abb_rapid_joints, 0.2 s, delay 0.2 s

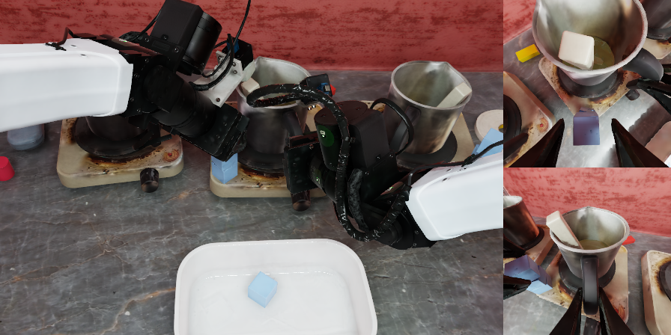R joints 40 101 46 29 18 10, 395 -50 121, 86 29 -41, 32 -95 0, 17. L joints -30 103 75 -26 5 5, 400 60 132, 47 -37 -80, -60 -80 1, 56. Camera -85 29 599, 67 -2 -74, 0 -100 2
T_ROB_R: MoveAbsJ [39.6,100.6,45.7,29.2,18.2,9.7], vmax, fine, tool0;
T_ROB_R: g_MoveTo 17.4;
T_ROB_L: MoveAbsJ [-29.6,103.1,75.5,-25.6,4.8,5.3], vmax, fine, tool0;
T_ROB_L: g_MoveTo 56.1;

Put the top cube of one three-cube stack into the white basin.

T_ROB_R: g_MoveTo 0.0;
T_ROB_L: MoveAbsJ [-29.6,103.9,75.1,-26.0,4.3,5.2], vmax, fine, tool0;
T_ROB_L: g_MoveTo 55.8;
